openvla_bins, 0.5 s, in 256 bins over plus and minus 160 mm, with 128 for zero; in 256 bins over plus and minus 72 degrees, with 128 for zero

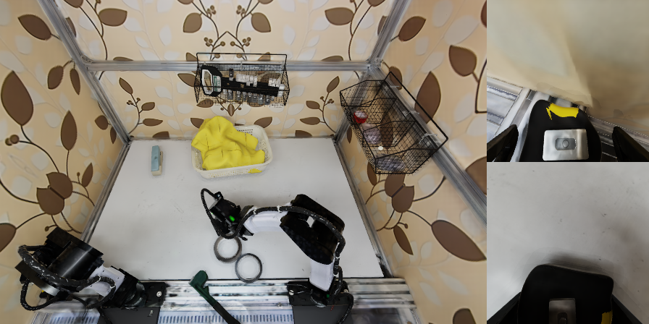R -71 231 889, -28 17 94, 85 -41 33, 76. L -630 412 738, -77 56 30, -30 -74 61, 92. Camera 859, 0 -63 -77

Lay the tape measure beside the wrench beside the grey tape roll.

129 129 129 128 129 128 98 128 128 128 128 128 128 255
